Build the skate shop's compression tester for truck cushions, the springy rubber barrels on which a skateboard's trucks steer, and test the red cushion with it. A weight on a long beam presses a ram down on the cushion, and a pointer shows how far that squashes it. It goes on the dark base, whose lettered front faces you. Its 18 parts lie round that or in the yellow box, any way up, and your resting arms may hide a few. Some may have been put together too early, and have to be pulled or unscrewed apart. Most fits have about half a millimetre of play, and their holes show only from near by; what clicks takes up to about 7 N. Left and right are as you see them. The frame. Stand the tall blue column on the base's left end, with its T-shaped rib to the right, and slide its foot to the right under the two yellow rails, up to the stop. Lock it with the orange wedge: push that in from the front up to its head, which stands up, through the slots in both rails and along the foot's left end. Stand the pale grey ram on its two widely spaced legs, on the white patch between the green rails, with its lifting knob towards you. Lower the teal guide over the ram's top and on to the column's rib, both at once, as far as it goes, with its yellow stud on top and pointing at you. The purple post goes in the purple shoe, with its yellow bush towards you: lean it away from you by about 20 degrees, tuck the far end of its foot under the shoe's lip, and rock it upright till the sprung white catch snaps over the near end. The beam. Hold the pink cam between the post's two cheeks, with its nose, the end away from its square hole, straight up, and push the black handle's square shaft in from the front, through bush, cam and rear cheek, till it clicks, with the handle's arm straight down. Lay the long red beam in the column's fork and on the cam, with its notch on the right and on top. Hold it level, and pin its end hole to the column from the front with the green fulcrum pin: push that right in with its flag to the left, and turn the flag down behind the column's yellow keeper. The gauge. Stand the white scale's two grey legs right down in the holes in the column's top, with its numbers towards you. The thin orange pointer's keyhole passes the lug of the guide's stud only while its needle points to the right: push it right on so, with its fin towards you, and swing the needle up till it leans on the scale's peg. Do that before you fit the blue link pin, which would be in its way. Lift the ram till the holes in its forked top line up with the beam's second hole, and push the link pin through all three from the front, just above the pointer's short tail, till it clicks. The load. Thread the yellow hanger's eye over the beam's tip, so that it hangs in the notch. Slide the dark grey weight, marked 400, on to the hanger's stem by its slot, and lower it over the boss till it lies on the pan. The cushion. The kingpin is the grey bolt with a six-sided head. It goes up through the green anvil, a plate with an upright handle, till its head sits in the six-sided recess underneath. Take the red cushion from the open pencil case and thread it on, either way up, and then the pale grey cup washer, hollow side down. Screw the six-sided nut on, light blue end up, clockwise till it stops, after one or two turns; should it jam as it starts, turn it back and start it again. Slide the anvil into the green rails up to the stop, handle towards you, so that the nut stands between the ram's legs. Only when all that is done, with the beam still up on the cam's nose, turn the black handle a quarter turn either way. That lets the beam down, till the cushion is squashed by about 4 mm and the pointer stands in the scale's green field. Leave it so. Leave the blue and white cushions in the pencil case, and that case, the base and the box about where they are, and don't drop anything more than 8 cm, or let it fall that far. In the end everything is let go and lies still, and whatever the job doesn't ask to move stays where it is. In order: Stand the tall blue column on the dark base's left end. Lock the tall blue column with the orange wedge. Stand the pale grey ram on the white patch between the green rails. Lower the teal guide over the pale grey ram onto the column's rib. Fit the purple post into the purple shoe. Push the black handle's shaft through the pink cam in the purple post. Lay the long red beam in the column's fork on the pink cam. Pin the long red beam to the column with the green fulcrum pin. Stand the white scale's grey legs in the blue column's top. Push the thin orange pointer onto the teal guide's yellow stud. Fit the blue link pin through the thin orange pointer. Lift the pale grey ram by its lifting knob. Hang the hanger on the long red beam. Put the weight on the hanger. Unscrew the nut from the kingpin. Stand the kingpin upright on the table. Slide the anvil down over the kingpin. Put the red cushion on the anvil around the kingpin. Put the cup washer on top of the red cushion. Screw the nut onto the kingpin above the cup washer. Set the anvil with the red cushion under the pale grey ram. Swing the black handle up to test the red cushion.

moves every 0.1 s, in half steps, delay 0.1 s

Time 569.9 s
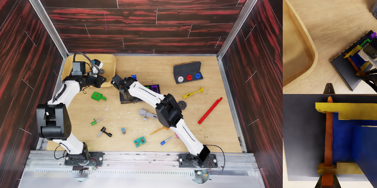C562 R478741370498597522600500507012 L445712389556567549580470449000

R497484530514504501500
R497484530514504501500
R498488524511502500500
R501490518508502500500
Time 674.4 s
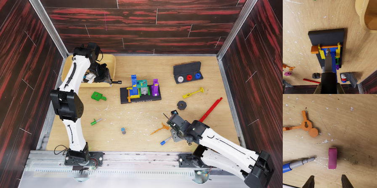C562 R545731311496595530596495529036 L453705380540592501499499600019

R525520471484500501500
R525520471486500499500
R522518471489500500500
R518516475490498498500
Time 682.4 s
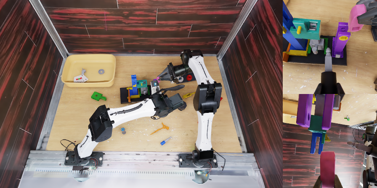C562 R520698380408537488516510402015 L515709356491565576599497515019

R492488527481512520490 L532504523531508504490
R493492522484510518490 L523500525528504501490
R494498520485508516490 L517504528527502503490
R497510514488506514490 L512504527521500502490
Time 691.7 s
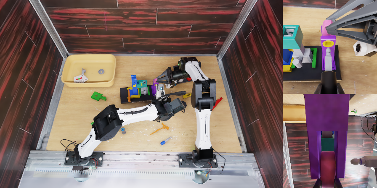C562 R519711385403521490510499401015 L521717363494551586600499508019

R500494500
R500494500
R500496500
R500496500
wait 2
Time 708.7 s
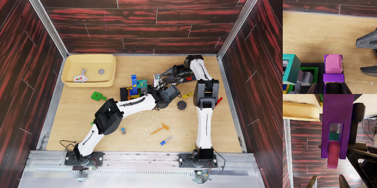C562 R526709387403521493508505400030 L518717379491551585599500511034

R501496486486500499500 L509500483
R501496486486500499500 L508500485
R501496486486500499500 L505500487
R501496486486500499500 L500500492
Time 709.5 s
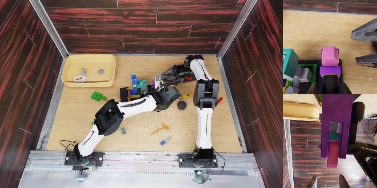C562 R526709387403521493508505400030 L520718377492552585600501509034

R499498487489498500500 L499494501
R499498487489498500500 L500490500
R499498487489500500500 L501490501
R502498487487500501500 L501490501
R502498487487500501500 L501490501
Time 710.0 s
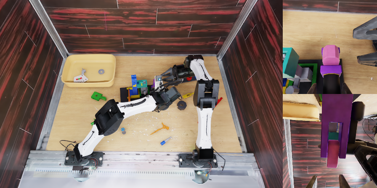C562 R526709387403521493508504400030 L519719377491552585600501509034

R500496489489500500500 L501490501
R500496489486500499500 L501490501
R500496489486500499500 L501490501
R500496489486500499500 L501490501
R500496489486500499500 L501492501
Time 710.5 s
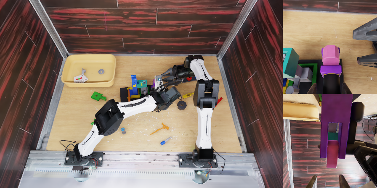C562 R526709387403521493508505400030 L519719377491552585600501509034

R499496487486500499500 L501494501
R499496487486500499500 L501496501
R500496489486500499500
R500496489486500499500
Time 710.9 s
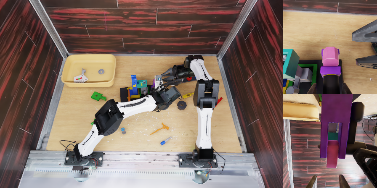C562 R526709387403521493508505400030 L520718377492552585600501509034

R500496489486500499500
R499496487486500499500
R499498487486500499500
R499496487487500501500
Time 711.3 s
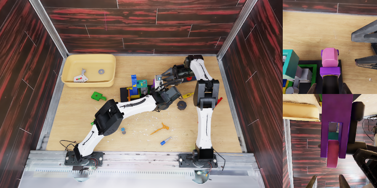C562 R526709387403522493508505400030 L520718377492551585600500509034

R528504477498498489511 L502488479
R555512468509496478511 L506478456
R554510470508496479506 L505478458
R565506464514494474500 L491474454495500507500
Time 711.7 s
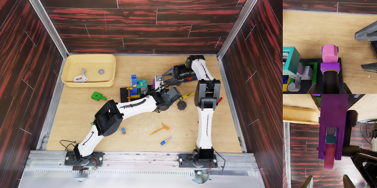C562 R528711386404526493509506401040 L520717376492552585600501509034

R568508459518490470500 L471480456489500515500
R551508458510492475500 L469488469489498515500
R561508457512490472500 L455492468482502522500
R570514455516488467500 L443498465475504529500
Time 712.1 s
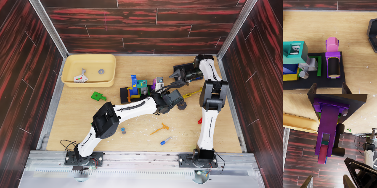C562 R540712383409540496512517402040 L518712368491555583600505507034

R557512461511490474500 L452504468478504526500
R564512460514488471500 L446506465472508529500
R570514460518486467500 L441508462466510531500
R555514463512486472500 L449512468469510526500
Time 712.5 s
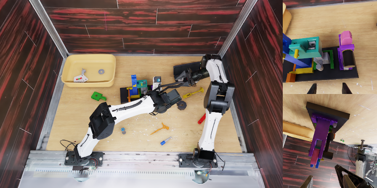C562 R549713380414552497517523404040 L513709365487560579599515506034

R565514464514486468500 L439510466466510528500
R574516465518484464500 L431514466462512530500
R561516469514486471500 L438520471465510527500
R571516470516486467500 L431522466462512527500
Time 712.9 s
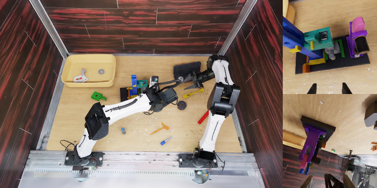C562 R558714376423564497526526407040 L506707360484568572597524498034

R578520472518484464500 L424528461458516528500
R565520476516484467500 L432532465462514527500
R573522479518482464500 L429528465461516522500
R581526482520480460500 L427528462457518521500
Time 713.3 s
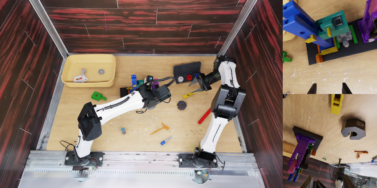C562 R570715370435576497535526410040 L496706356482577561594532488034

R573526487518482464500 L434530463461516520500
R582528492520482460500 L431528463458518517500
R591532495523480457500 L428530460457522515500
R581532502523482460500 L434534463460520512500
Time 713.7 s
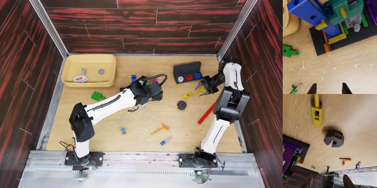C562 R578717365445584494544522413040 L488705353481583552591534478034

R592536508526482457500 L431532463460522510500
R600542517529480452500 L429534462459524505500
R597542528529480454500 L436534463460522504500
R605546531530480450500 L436534463462524500500
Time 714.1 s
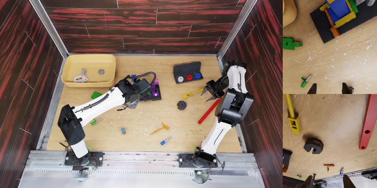C562 R588720356459591488554513417040 L475707349483591538588532464034

R612550533529478449500 L435536462461528496500
R606548533528480450500 L438540462463526496500
R613548534526480449500 L441538465465528489500
R616552535526480446500 L445540467467530484500
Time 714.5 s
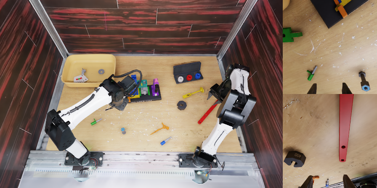C562 R598725352474595485562505422040 L463708345488596526585523452034

R613552534525480447500 L446542465468530483500
R594538544526484457500 L445542467473532479500
R574522554528488466500 L445544467476534474500
R557514559529492473500 L450544470478532474500
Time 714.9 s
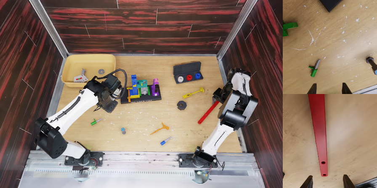C562 R607730349488598482568495427040 L451711342498599515581511442034

R547512557528494477500 L452546471483532470500
R543510556526496478500 L454548471487536466500
R542510554526498481500 L459548473489534467500
R539508554525498483500 L461548473496534463500
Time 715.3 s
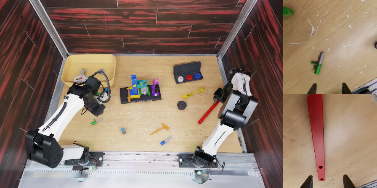C562 R609731350492598484569494428040 L438716338510599509577498436034

R533508551523498484500 L464550476502536460500
R529506547522500485500 L466550475503532462500
R522506539519500491500 L468548477510532461500
R517502533514500492500 L474548481514532460500
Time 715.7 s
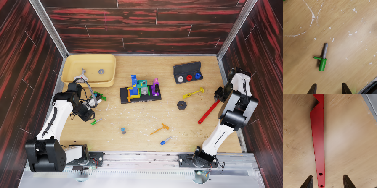C562 R611732352496599488570495428040 L427723335524597508570488430034

R513502526512500495500 L477546481516530461500
R509500519509500498500 L496532487513526469500
R505500512 L505528490512524472500
R501500504 L506530489511520474500
